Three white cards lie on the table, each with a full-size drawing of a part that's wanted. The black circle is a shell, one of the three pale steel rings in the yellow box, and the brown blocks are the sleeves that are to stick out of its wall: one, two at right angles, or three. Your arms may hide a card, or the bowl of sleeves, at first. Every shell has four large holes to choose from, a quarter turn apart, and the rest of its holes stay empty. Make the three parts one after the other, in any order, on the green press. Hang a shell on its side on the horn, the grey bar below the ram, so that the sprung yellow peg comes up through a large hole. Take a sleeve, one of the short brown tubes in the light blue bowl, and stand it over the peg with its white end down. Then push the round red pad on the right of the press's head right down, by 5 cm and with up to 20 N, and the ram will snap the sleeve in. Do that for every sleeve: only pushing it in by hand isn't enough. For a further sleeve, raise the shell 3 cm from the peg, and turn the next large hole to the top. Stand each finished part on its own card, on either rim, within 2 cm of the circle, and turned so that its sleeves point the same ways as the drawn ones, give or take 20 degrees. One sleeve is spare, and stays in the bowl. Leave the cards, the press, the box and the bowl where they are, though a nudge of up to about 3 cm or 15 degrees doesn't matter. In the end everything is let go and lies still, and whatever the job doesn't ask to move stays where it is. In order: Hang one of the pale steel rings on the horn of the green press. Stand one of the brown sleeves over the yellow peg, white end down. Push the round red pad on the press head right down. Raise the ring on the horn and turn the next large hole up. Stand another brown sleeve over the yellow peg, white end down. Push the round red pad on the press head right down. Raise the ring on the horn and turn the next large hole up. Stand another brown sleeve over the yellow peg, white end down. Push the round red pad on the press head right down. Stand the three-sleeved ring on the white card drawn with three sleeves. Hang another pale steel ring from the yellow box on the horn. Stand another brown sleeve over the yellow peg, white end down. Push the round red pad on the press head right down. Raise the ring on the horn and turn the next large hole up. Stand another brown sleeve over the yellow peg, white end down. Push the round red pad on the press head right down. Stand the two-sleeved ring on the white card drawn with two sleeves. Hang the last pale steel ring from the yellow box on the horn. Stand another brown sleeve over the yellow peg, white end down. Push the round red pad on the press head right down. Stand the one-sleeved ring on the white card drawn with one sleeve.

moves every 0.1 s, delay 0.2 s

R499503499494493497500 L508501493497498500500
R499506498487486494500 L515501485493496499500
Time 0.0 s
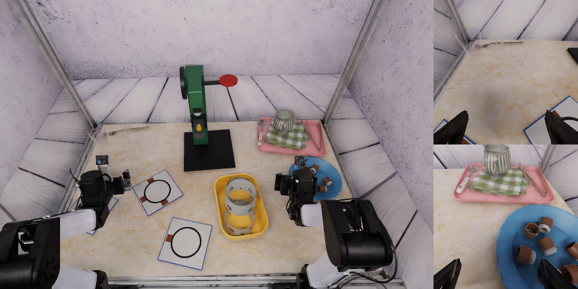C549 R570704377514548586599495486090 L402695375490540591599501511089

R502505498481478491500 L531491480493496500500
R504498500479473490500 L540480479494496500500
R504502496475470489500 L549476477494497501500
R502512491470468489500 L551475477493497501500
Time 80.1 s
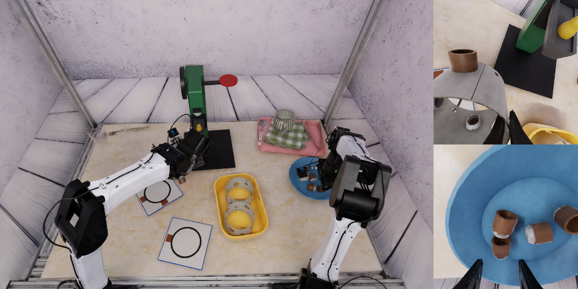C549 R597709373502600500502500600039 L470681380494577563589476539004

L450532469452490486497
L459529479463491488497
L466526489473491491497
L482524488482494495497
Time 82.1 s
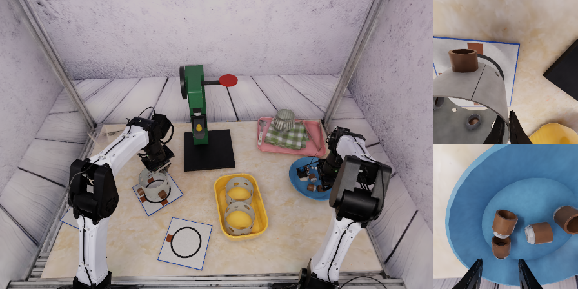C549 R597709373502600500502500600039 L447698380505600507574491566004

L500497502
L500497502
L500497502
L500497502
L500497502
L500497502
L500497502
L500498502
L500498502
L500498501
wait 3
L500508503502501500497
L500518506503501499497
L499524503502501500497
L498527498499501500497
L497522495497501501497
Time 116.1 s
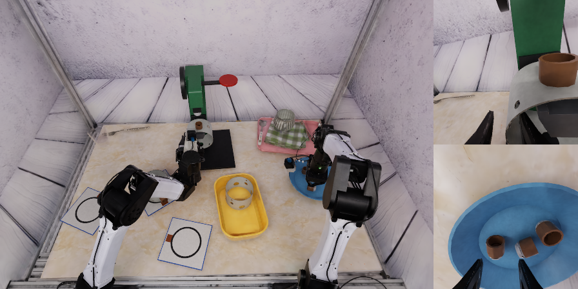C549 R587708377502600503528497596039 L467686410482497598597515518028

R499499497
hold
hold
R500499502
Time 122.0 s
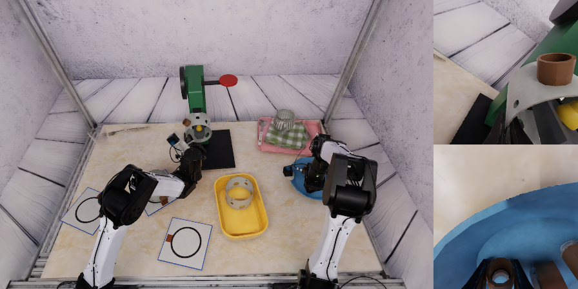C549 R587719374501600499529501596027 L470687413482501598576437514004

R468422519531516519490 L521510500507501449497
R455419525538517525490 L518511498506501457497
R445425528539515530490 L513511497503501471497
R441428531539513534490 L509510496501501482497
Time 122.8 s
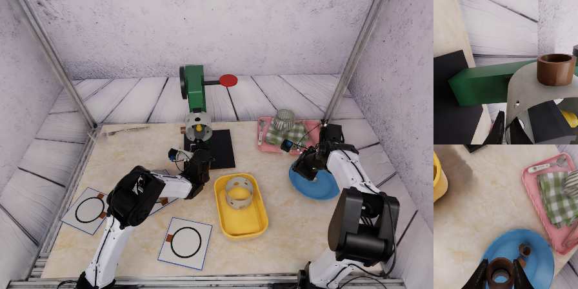C549 R567687380470582549558475577027 L478688412486504599512401506004

R435438527526491542490 L505524498
R435446525522487541490 L504524498
R435446524519484538490 L504520497
R435447523517482535490 L504514497501500500497
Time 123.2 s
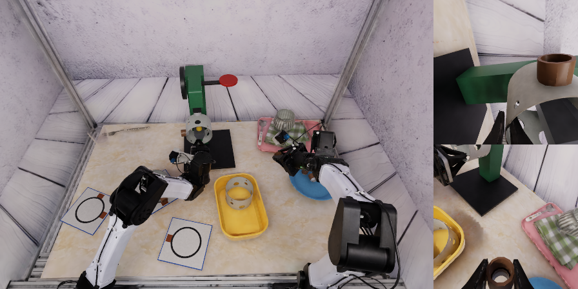C549 R549678386443552563566484573027 L478693413486506599511401507004

R431444522516480531490 L503511497
R428440521517478529490 L502510497
R429444524516480524490 L502509498
R433448526515482521490 L502508497
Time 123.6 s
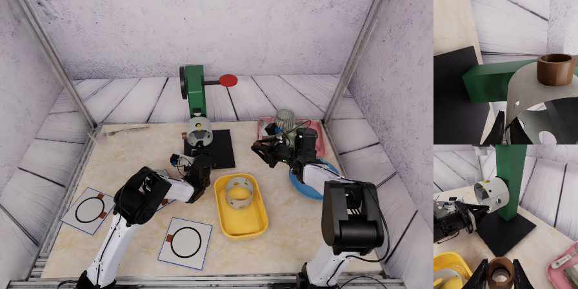C549 R529674394420525555557501582027 L479696413486504599509401506004

R444456523513488514490 L502508498
R453464521512493510490 L501508498
R468471514510498506490 L501508498
R480477510509500504490 L501506498
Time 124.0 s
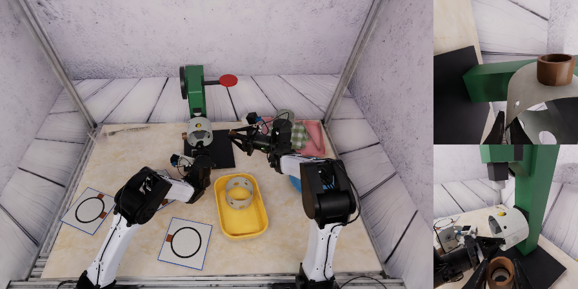C549 R508670403409508541541506591027 L479696412486504599509401505004

R491480508508502503490 L501505499
R496479508508503502490 L500503499
R497477508509503502490 L500503500
R497477507509503502490
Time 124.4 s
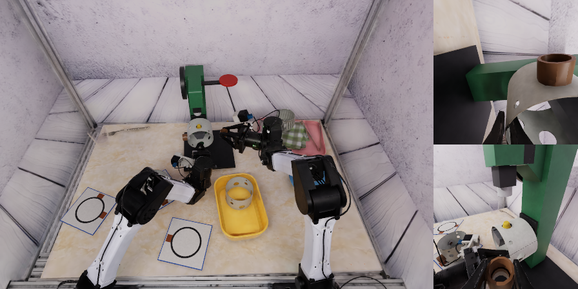C549 R502669404407506537538506592027 L479697412486504599510401506004

R497477506509502502490
R497478506509502502490
R497480504508502502490
R499486503506501502490
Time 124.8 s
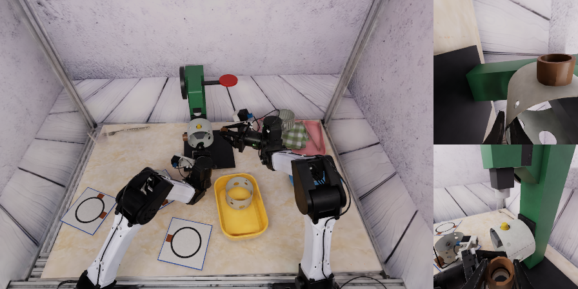C549 R502668405408505538539505592027 L479697412486504599510401506004

R500491501503501501490
R500494500
R501497500
R500498500
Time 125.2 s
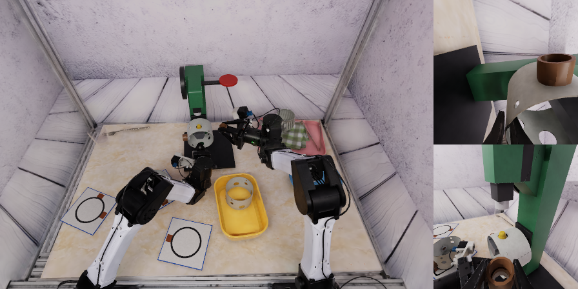C549 R501664406408502540540500592027 L479697412486504599510401506004

R500498499
R500498499
R500498499
R500498499
R500498499
R500498499
R500498499
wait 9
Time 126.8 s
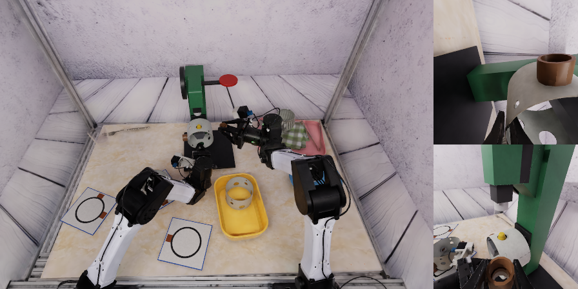C549 R501664406408502540540500592027 L479698412485505599510401506004

hold
hold
R491504506 L500500500499500500525
R481506511498502500490 L500500500499500500525
R469508516 L499500499500500500517
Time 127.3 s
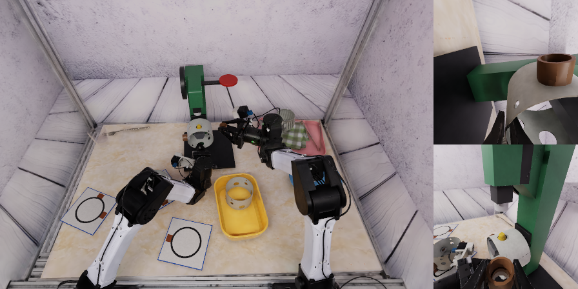C549 R501663406408502540540500592027 L479698412485505599511401506007

R462517520496502499490 L499498499
R464528521494502498490 L499496484501500499500
R470532520493502498490 L498494469500499500500
R478529518494503498490 L503492466501500499500
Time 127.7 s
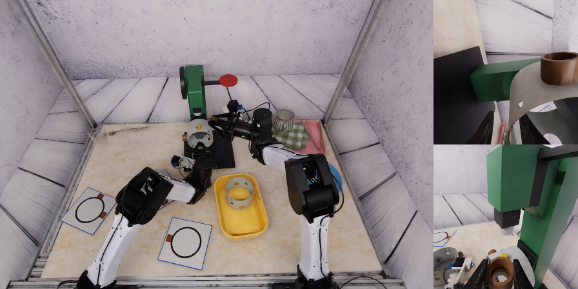C549 R491658409408499539539497592027 L479699412485506599512401508028

R482524517495503498490 L510485471503500497500
R484522515496502498490 L509485482504500496500
R484522514496502499490 L503483490505499496500
R486524512496501499490 L499482494505498495500
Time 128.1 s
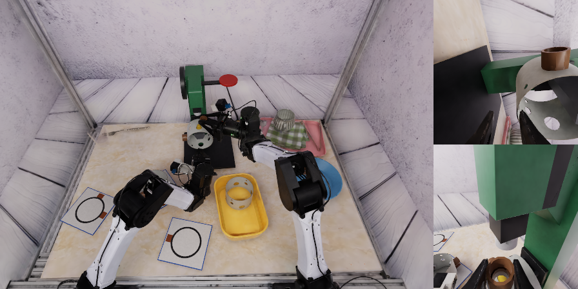C549 R483660412408500539539498592027 L480701404487509599515402511028

R489526511496501498490 L497481496505498495500
R493526510497501498490 L497482496504498495500
R495525509 L497482496504498496500
R497529508 L498483497504498496500
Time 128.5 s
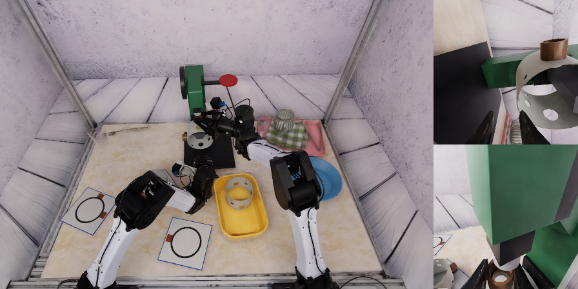C549 R479660414408499539539498592027 L481701403487508599515402510028

R498533507 L500489498503499497500
R498532506 L501496498
R499530506 L502502498
R499526505 L501503499
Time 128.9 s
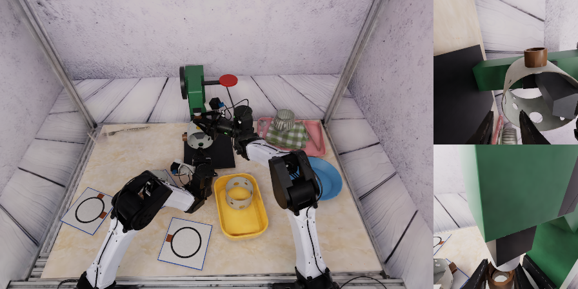C549 R478662415408500539539499592027 L480696402485505599511401507028

R499525505 L501501500
R499526505
R499526505 L501501500
R499524504
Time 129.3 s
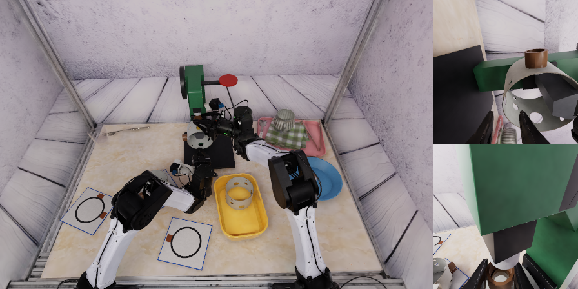C549 R478663415408500539539499592027 L480696402485505599511401507028

R500515502
R500506500
R500504500
R500505500
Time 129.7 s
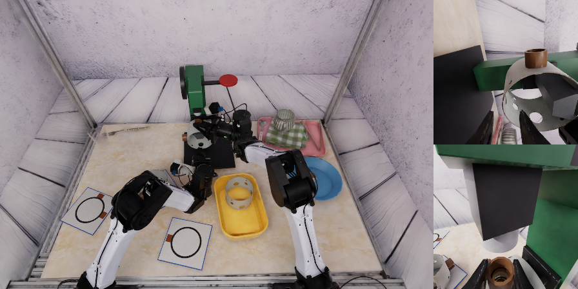C549 R478668416408501540540500592027 L480696402485505599511401507028

R500505501
R500505500
R500505500
R500505500
